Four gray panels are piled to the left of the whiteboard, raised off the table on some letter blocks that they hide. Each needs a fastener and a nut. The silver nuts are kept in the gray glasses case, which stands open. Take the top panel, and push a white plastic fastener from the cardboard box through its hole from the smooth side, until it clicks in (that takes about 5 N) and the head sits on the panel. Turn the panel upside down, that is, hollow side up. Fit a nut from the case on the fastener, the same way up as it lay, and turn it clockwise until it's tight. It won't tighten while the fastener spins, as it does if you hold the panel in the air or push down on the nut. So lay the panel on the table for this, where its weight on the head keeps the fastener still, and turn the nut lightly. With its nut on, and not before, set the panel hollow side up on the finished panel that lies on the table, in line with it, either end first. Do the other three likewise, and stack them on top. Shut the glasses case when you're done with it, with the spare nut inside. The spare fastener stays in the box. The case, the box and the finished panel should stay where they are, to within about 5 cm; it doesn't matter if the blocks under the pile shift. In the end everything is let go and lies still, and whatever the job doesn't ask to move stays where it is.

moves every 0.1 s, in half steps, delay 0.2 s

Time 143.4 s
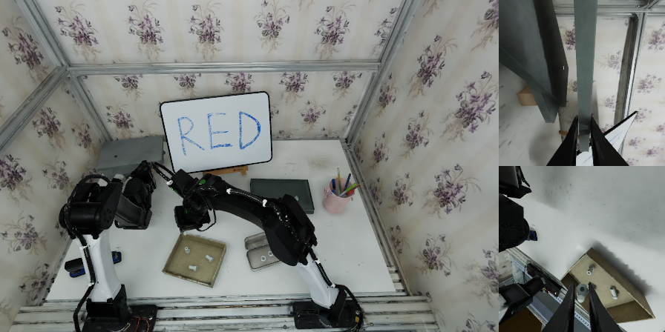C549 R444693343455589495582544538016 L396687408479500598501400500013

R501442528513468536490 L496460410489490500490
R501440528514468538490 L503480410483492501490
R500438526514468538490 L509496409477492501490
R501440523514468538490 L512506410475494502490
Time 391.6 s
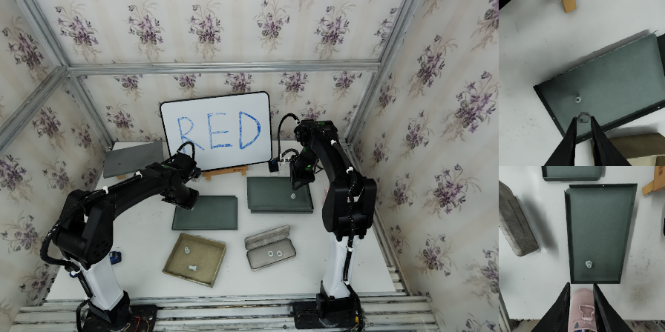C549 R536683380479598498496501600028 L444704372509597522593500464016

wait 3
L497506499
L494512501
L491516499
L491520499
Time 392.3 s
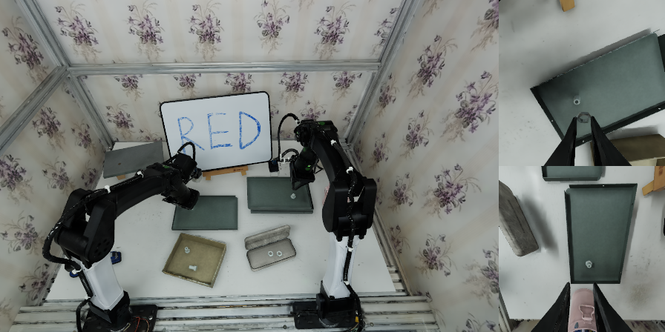C549 R536683380479598498496501600028 L444704372509597522593500463016

L494520501
L494518502
L496512502
L496508502
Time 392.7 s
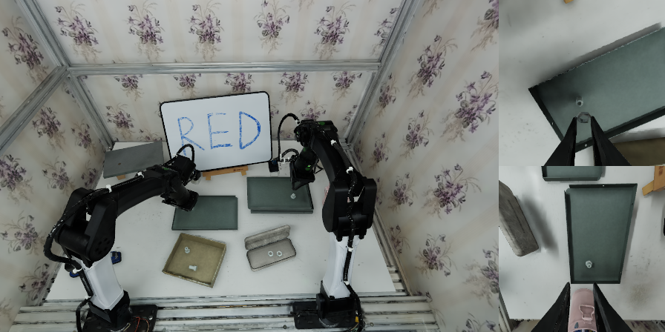C549 R536683380479598498496501600028 L443707372509597522593500463016

hold
hold
hold
L498504496
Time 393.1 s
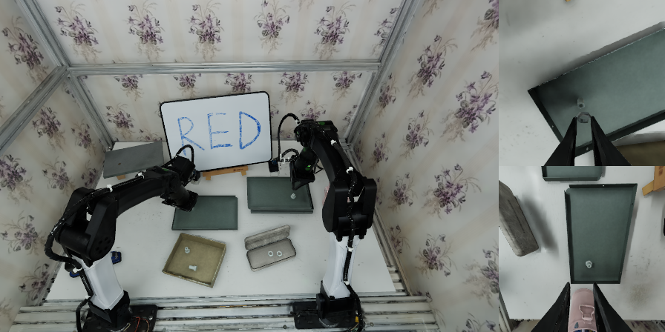C549 R536683380479598498496501600028 L443708372509597522593500463016

hold
hold
hold
hold
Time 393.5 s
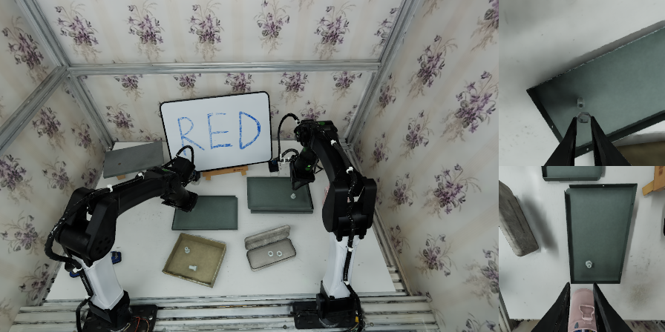C549 R536683380479598498496501600028 L442709372509597522593500463016

L499504503
L500510504
L498514505
L498518505
L500514504
L502510504
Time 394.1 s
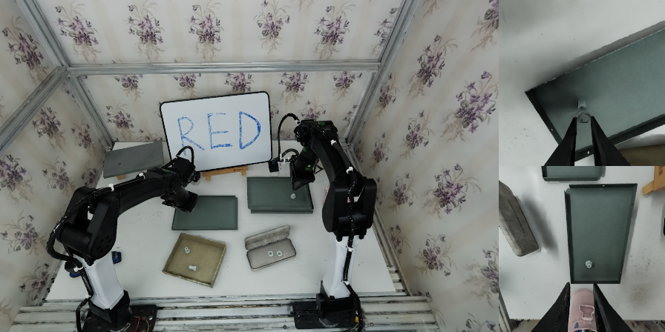C549 R536683380479598498496501600028 L442710372509597522593500464016

L502506504
L502506504
L502506506
L503508507
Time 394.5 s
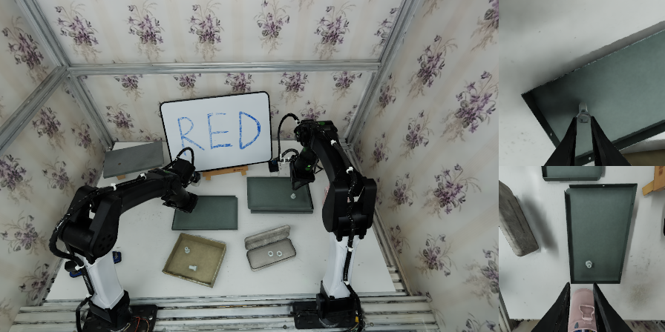C549 R536683380479598498496501600028 L442712373509597522593500464016

L503506507
L505508511
L506510513
L507512517
L507512517497456488500
L506512515492410477500
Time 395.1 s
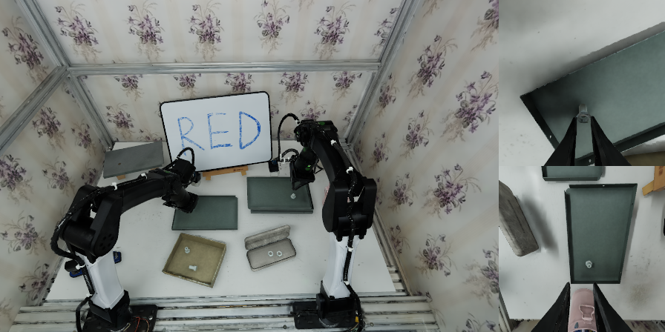C549 R536683380479598498496501600028 L442712373509597522593500464016

L506512513488370468500
L505510511486350462500
L503500507485340461500
L501500506485334461500
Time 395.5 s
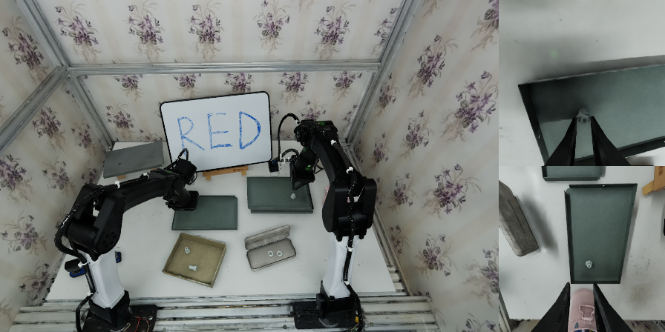C549 R536683380479598498496501600028 L443714374510597521599490501016

L500502504488378472500
L499502503493422483500
L498502501494458492500
L497504499497476497500
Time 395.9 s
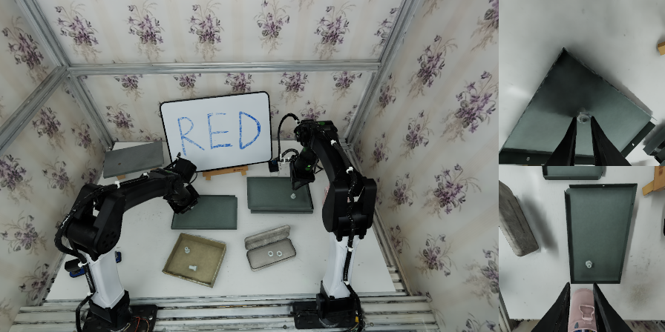C549 R536683380479598498496501600028 L443714375511597523574477563016

L497504499497486499500
L497504499498492501500
L497504499499494503500
L497504499
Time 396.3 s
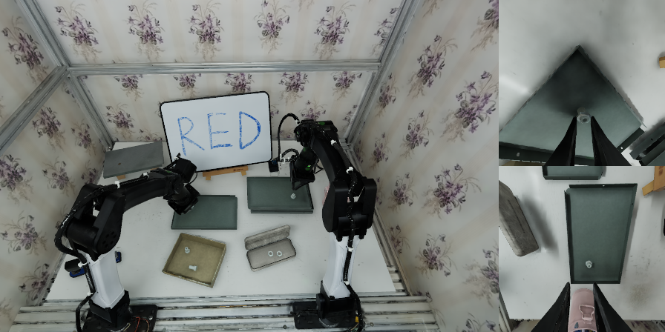C549 R536683380479598498496501600028 L443713375511597523565476572016

L497504499
L497504499
L497502499
L496502500
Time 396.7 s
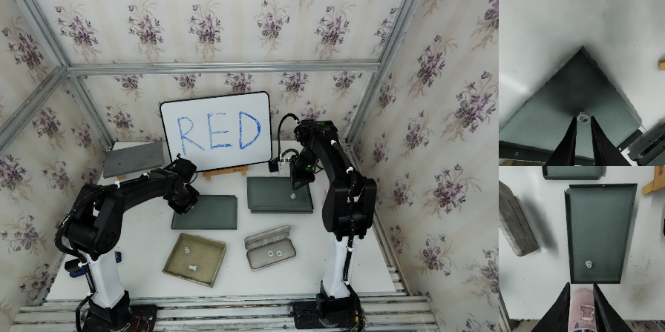C549 R536683380479598498496501600028 L443714375511597523564476573016

L496502500
L496502500
hold
hold
hold
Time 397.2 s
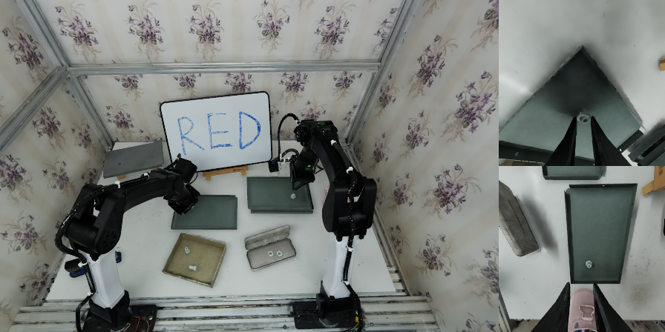C549 R536683380479598498496501600028 L443714375510597523564476573016

L497508493496500502500
L494514487
L491514480488500507500
L488516472480500513500
L487514475474500515500
L487512475470500517500
L489508474470500517500
L488504472470500517500
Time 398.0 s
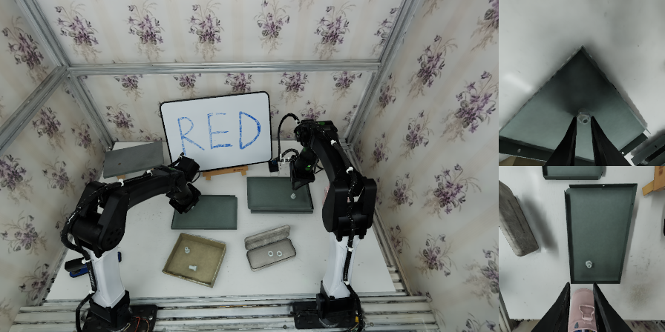C549 R536683380479598498496501600028 L443714375506598518565483574016

L488498472470500517500
L488496472470500517500
L491494478475500513500
L493494483481500511500
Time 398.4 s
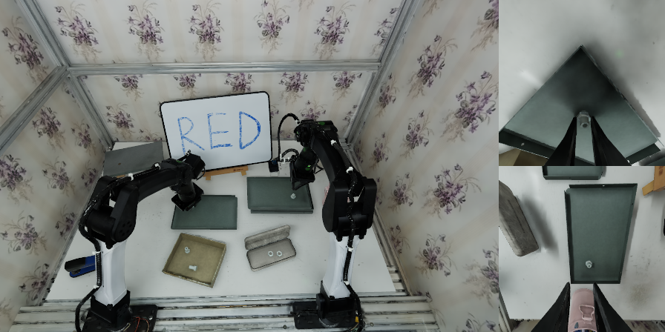C549 R536683380479598498496501600028 L443715375498600507566496575016

L497494488486498508500
L499494494490498507500
L499496494495454504500
L498496494502410504500
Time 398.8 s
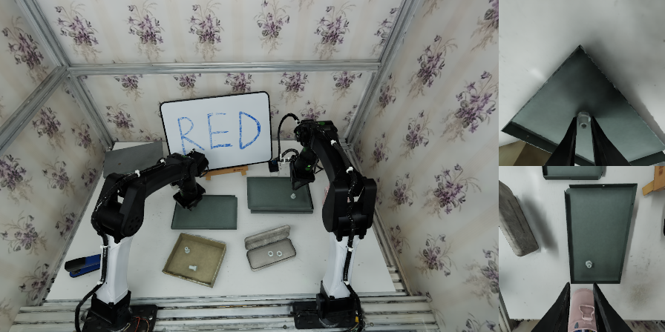C549 R536683380479598498496501600028 L443715375494600499566505575016

L499496494508372503500
L497496493508354503500
L497496493501436502500
L496496491494522501500
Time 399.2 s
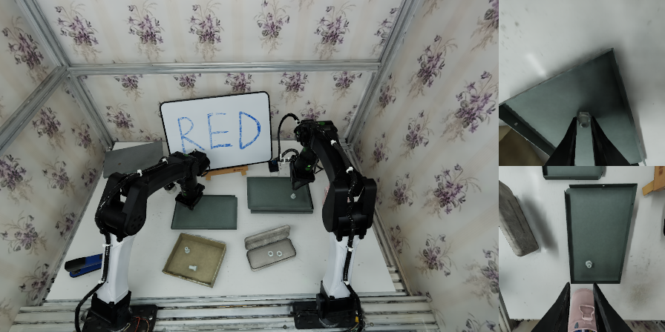C549 R536683380479598498496501600028 L443715376492600498533504594016

L498496490488592498500
L498496490486630497500
L499496492486650497500
L499498492485660496500
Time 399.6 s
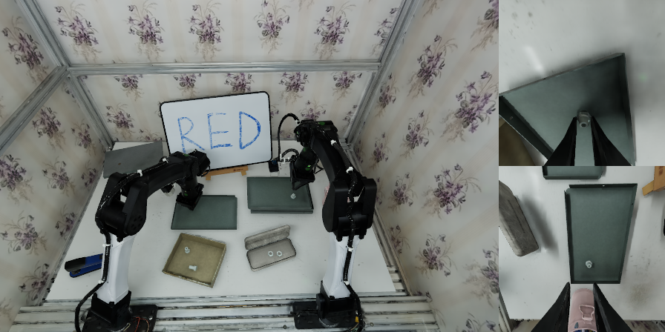C549 R536683380479598498496501600028 L443715376492600498536505593016

L499498494485664496500
L500500496484668494500
L501500497484668494500
L504498498485670491500
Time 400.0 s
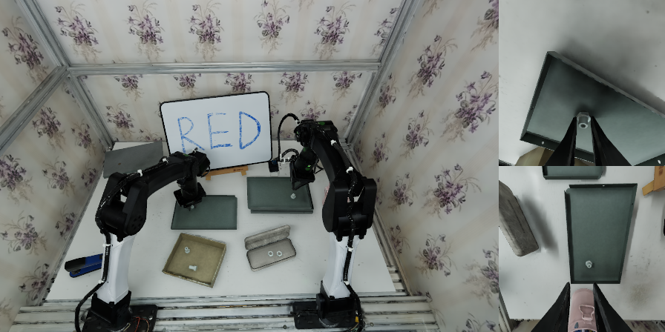C549 R536683380479598498496501600028 L443715375491600497590510543016

L506496499485670489500
L508498499485670489500
L511502500484670487500
L512502497484670487500
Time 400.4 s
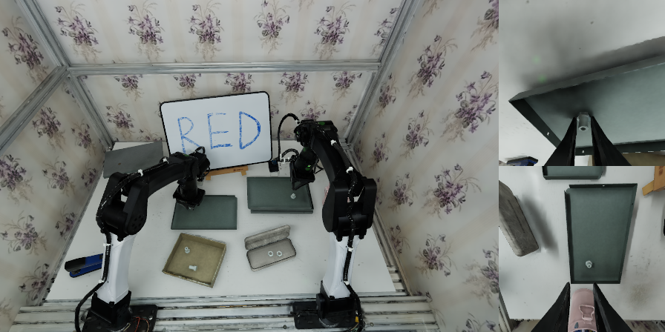C549 R536683380479598498496501600028 L442716375489599496596510474016

L514500496484670487500
L515500496481670486500
L517498493481670486500
L516496491478670485500
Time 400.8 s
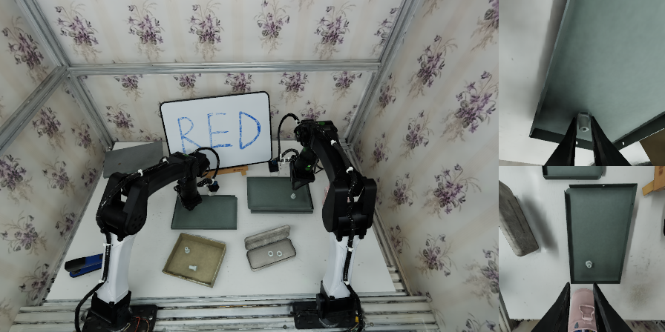C549 R536683380479598498496501600028 L441716375487599498539503408016

L517494488477670486500
L518494486477670486500
L519494483479624487500
L518498481484580487500
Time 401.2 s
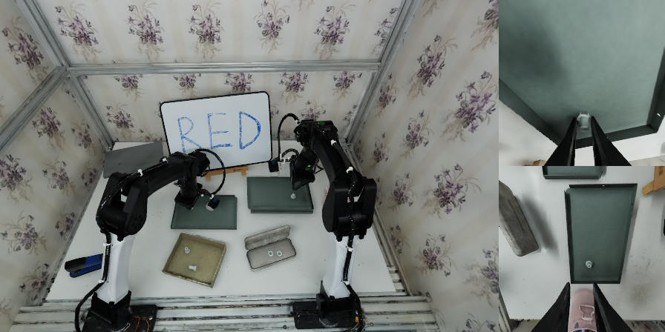C549 R536683380479598498496501600028 L440715376487599499462494408016

L515498480486544488500
L515498478488526488500
L500500500500500500500
L500500500500500500500
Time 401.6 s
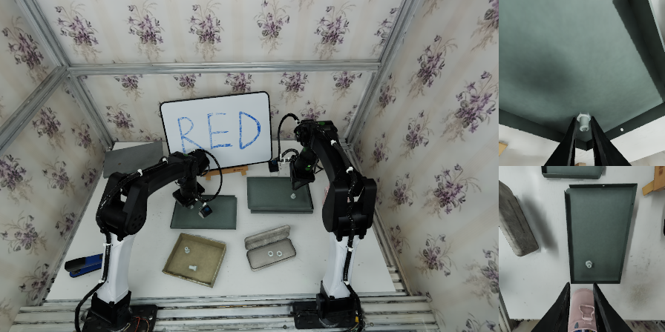C549 R536683380479598498496501600028 L440715377487599500430491429016

hold
hold
L506500498
L506500498
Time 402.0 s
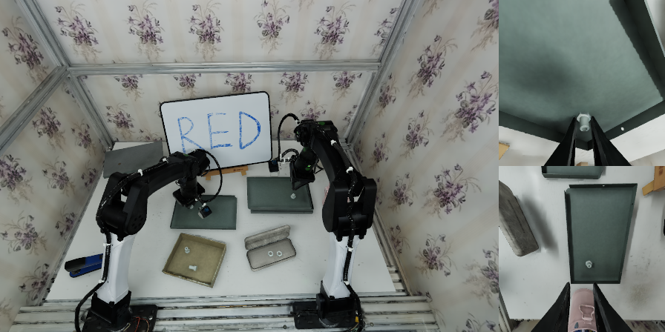C549 R536683380479598498496501600028 L440715377486599501429491430016

L504500498
L504500498
L504500498
L504500498
hold
L502496499499500498519
L502492499499500498519
L508484499499498492512
L516478502502496484500
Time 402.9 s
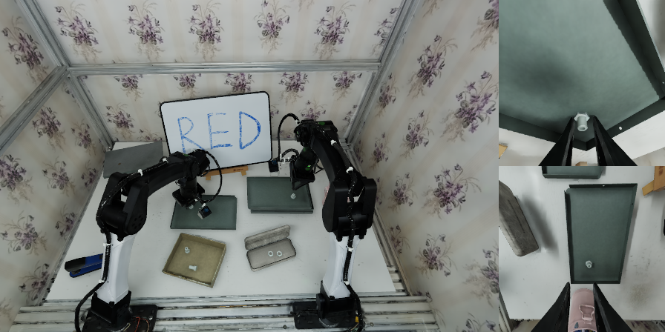C549 R536683380479598498496501600028 L439715376485599499429489430028

L520470502502496480500
L520462500501494476500
L516462502505456481500
L516462502508416483500
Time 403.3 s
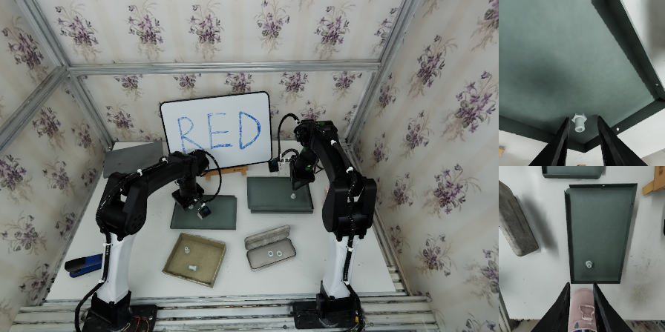C549 R536683380479598498496501600028 L440715375487599497430489430034

L512462503512386488500
L510464502512368493500
L507464501513360494500
L505464502513356494500
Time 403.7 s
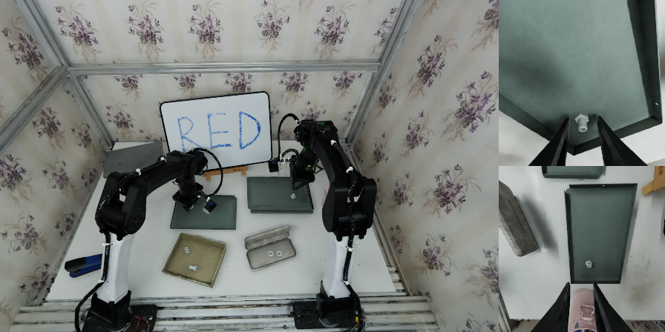C549 R536683380479598498496501600028 L441715376492600496451493413034

L506464504513354494500
L506464504513352494500
L506464504515352494500
L504466505515352496500
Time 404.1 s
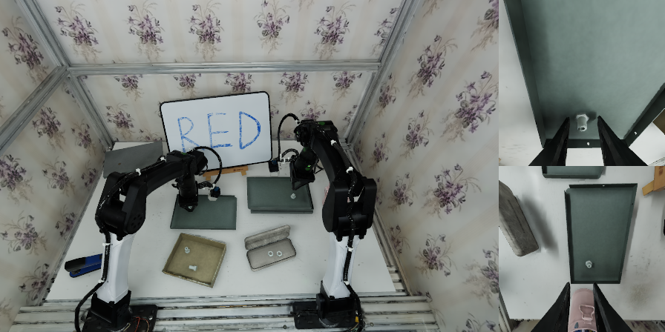C549 R536683380479598498496501600028 L441715375492600496515497401034

L504466505515352496500
L504466505515350496500
L504466505513390494500
L502466506510430493500
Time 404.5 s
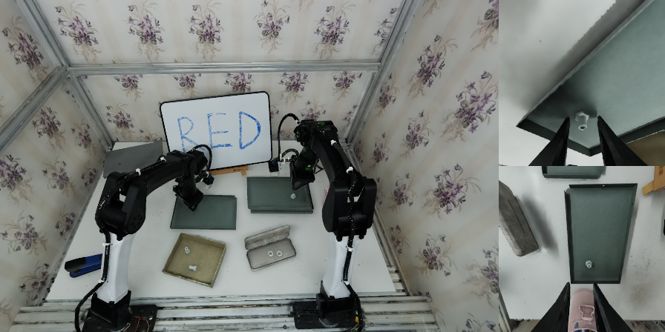C549 R536683380479598498496501600028 L442715375493600496580503440034

L502466506508464494500
L502466506508480494500
L501466506508488494500
L501466506508492494500
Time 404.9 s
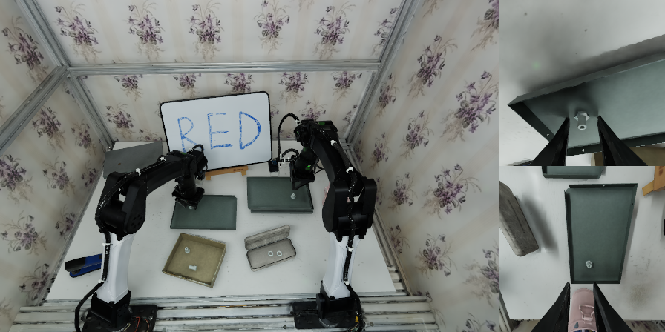C549 R536683380479598498496501600028 L442715376493600495596505471034

L501466506507496495500
L502470506507498497500
L501482502
L501494502
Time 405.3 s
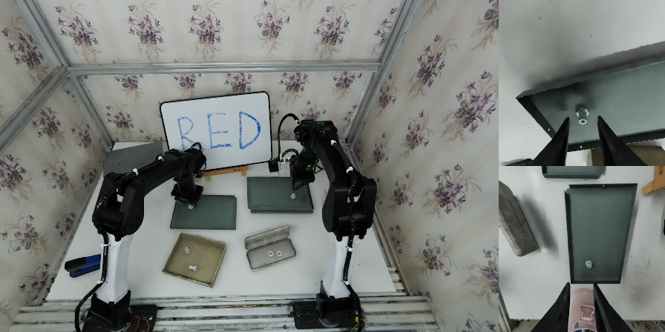C549 R536683380479598498496501600028 L442712376495600497597504476034

hold
hold
hold
L502512504
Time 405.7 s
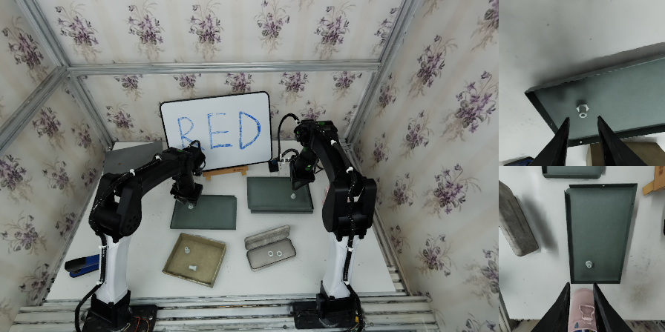C549 R536683380479598498496501600028 L442710376496600499597504476034

L502518504502502499500
L502522506
L501528502
L499530498
L497532493498502501500
L497528493
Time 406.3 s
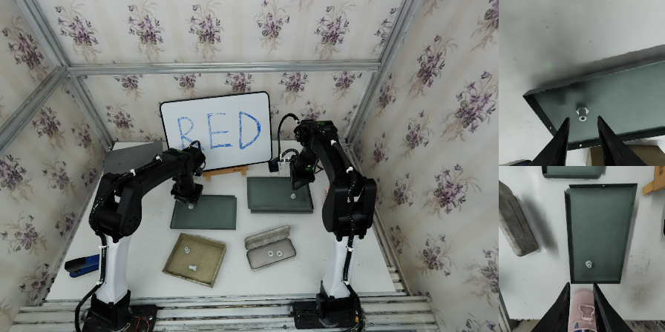C549 R536683380479598498496501600028 L442712377496600500597504476034

L498522496
L500516500
L501512502
L500512500
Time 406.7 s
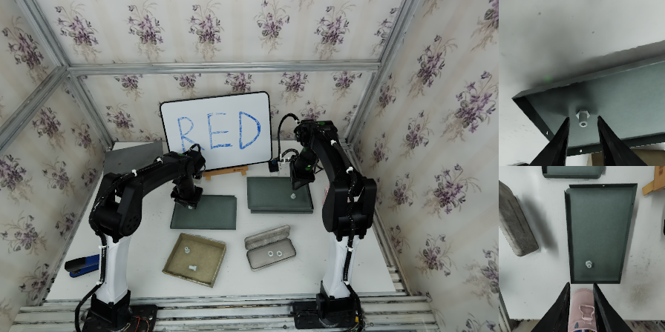C549 R536683380479598498496501600028 L442714376496600499597504476034

L500510500
L500510500
L499510498
L499508498
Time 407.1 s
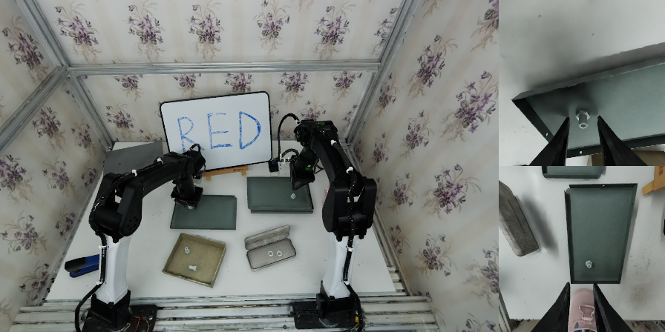C549 R536683380479598498496501600028 L442714376496600499597504476034

L499508498
L500504500
hold
L499504498
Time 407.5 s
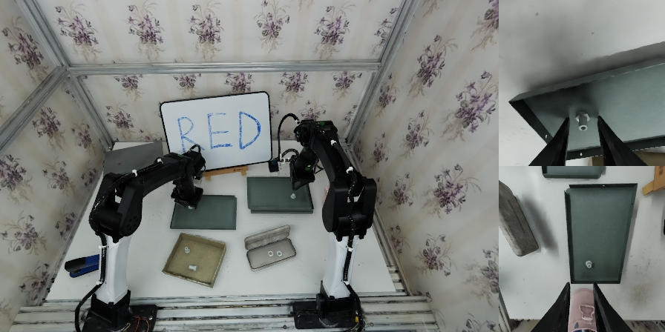C549 R536683380479598498496501600028 L442715376496600500597504476034

L499504498
L501504497
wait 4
L499502498498500501477
L499502498498500501477
L499502498498500501488
hold
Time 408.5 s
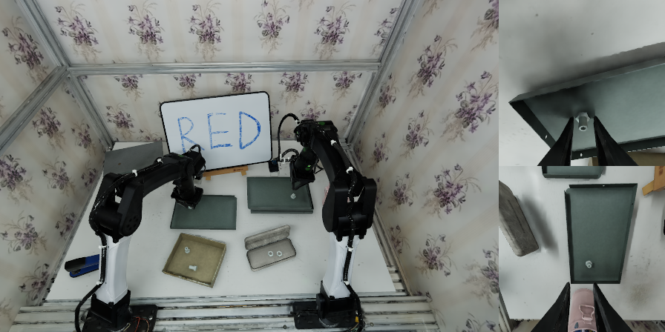C549 R536683380479598498496501600028 L442715376496600500597504475024

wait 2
L502504499498498501506
L502506499
L500506500496546500500
L500504500494594501500
L499506498492634501500
L501506497491654499500
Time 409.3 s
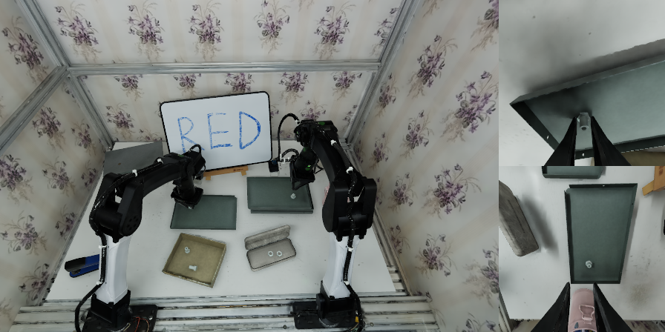C549 R536683380479598498496501600028 L442715376496600500594504467016

L501506497491664499500
L501506497491668499500
L503506497491652499500
L502506495491634499500
